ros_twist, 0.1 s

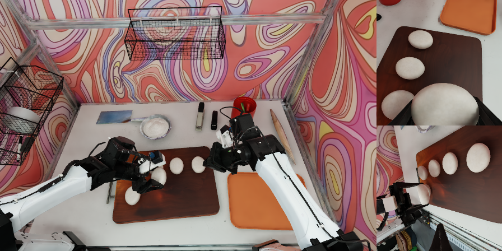R 253 -120 227, 18 67 -72, -5 -73 -69, 0. L 242 50 137, 19 -69 -70, -95 -29 4, 68. Camera -100 -99 854, 63 5 -78, 4 -100 -4

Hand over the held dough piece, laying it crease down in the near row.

right_twist: {linear: {x: -0.039, y: 0.000, z: -0.076}, angular: {x: -0.69, y: 0.06, z: 0.14}}
right_gripper: {position: 0.000}
left_twist: {linear: {x: -0.024, y: 0.029, z: -0.113}, angular: {x: 0.64, y: 0.16, z: -0.10}}
left_gripper: {position: 0.027}
